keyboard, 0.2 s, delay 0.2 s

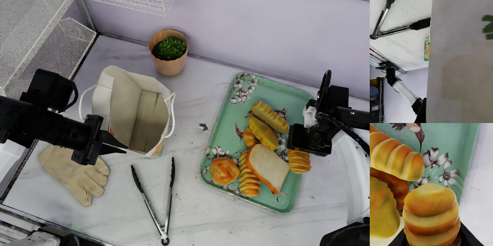R 341 701 232, 3 99 14, 97 1 -23, 55. L -144 540 169, 71 70 -5, 27 -21 94, 1. Camera 789, 0 92 40, 100 0 0

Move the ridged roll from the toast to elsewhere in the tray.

R> a16 r13 w9 i2 e1 x4 L> d1 r2 w5 z13
